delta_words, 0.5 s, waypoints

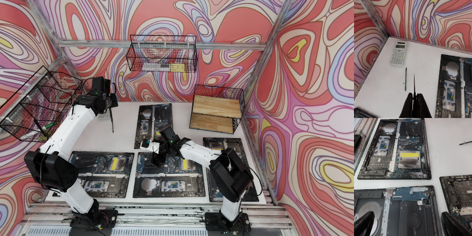R -138 734 352, -79 61 1, 2 2 100, 93. L -353 560 576, -26 64 72, 95 5 30, 4. Camera 846, 0 77 64, 100 -1 0

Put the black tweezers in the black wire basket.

R tipaway 0 open 1 L left 83 up 112 near 38 tipaway 9 ccw 26 tipleft 13 close 4
